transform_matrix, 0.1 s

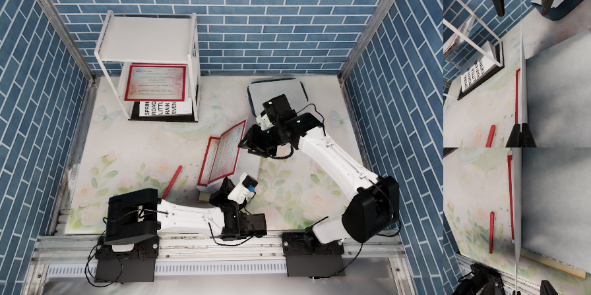R 276 -85 193, 14 57 -81, -19 -79 -59, 38. L 181 -21 142, 94 2 -34, -20 -79 -59, 2. Camera -123 17 963, 46 -3 -89, -2 -100 2
right matrix: 0.972 -0.193 0.138 0.276 -0.237 -0.786 0.571 -0.085 -0.002 -0.587 -0.809 0.193; gripper: 0.038
left matrix: 0.278 -0.197 0.940 0.181 -0.618 -0.786 0.018 -0.021 0.735 -0.586 -0.340 0.142; gripper: 0.002

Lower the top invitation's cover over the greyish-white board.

right matrix: 0.970 -0.201 0.136 0.274 -0.243 -0.796 0.555 -0.083 -0.004 -0.571 -0.821 0.201
left matrix: 0.278 -0.197 0.940 0.181 -0.617 -0.787 0.018 -0.021 0.736 -0.585 -0.340 0.142; gripper: 0.000
